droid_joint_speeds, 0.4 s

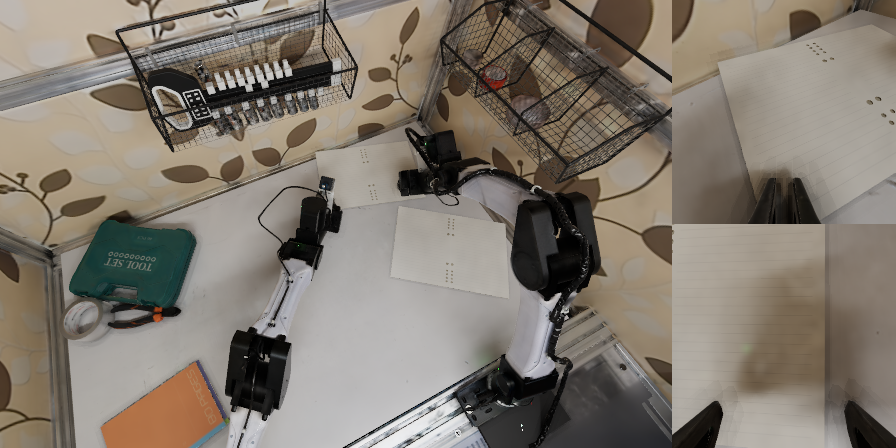R joints -11 125 89 -24 -1 6, 517 -399 29, 49 -7 -87, -27 -96 -7, 85. L joints -39 167 143 -4 3 1, 573 -160 15, 65 -59 -48, -67 -75 0, 12. Camera 170 16 766, 40 -19 -90, -43 -90 1

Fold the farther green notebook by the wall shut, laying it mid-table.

[0.00, 0.03, -0.02, 0.06, 0.00, 0.00, 0.09, 0.00, 0.00, 0.02, -0.01, 0.00, 0.00, 0.88]
